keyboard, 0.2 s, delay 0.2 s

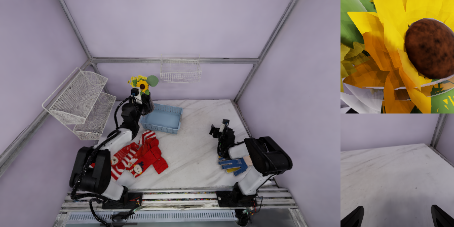R 355 728 477, 15 31 94, 99 1 -16, 92. L -156 480 545, 18 -14 97, 98 0 -18, 66. Camera 795, 0 77 63, 100 -1 0

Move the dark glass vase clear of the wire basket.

L> d56 f1 s13 k1 q2 j1 x41
